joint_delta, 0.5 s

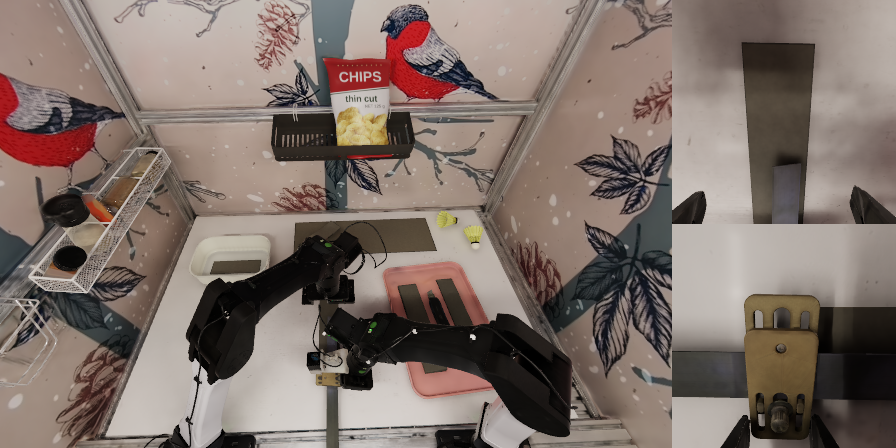R joints 59 98 57 -38 -12 -30, 144 -6 28, -9 28 -96, 100 -1 -9, 33. L joints -41 121 102 -66 -3 -41, 327 35 79, 10 0 -99, 1 -100 0, 83. Camera -62 18 811, 68 -1 -73, -2 -100 -1

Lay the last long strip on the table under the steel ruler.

R509509483533497500486 L499502500500498500501
